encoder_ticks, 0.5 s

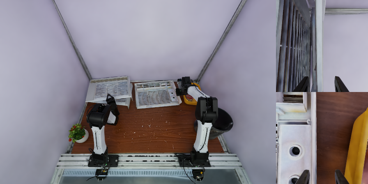R joints -2 125 98 -31 1 -8, 543 -318 67, 50 -2 -86, 10 -99 8, 40. L joints -9 119 38 83 -36 -90, 465 321 116, 90 43 0, 0 0 100, 41. Camera -112 53 891, 63 2 -78, 0 -100 -2
2031,3474,3162,1699,2059,1952,40,1941,3406,2476,2990,1638,1029,41

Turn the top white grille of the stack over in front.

2021,3434,3167,1683,1959,2015,40,1941,3407,2476,2990,1638,1031,42
